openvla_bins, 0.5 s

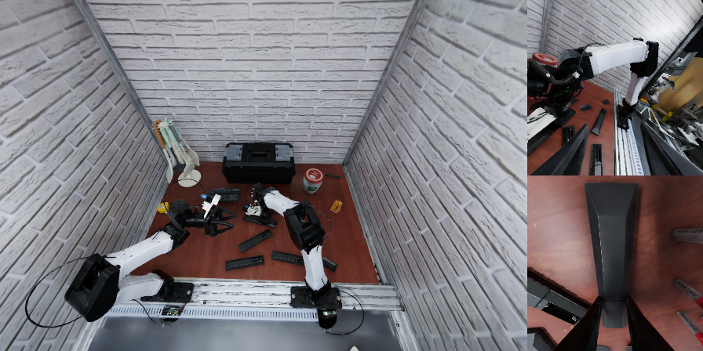R 8 234 983, -4 61 79, 27 -76 60, 33. L -123 174 722, 100 3 -2, -3 34 -94, 69. Camera 932, -1 -64 -77

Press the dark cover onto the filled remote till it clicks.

126 105 94 127 120 139 82 128 128 128 128 128 128 190
